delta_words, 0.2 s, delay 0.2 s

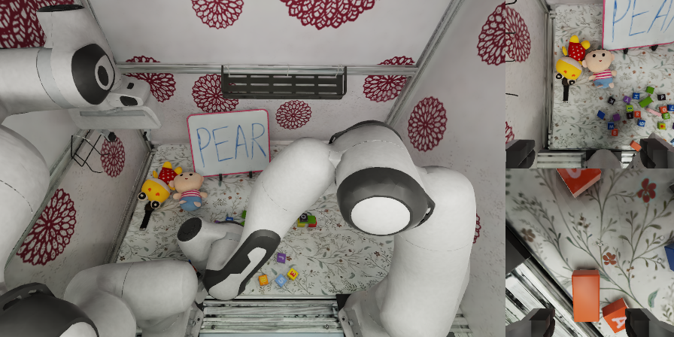R -96 825 221, 20 97 -15, 58 0 81, 51. L -314 422 454, 0 100 0, 100 0 2, 78. Camera 888, 0 77 64, 100 0 0

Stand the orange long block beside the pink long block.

R left 1 down 19 near 2 tipaway 0 open 2 L right 0 open 1
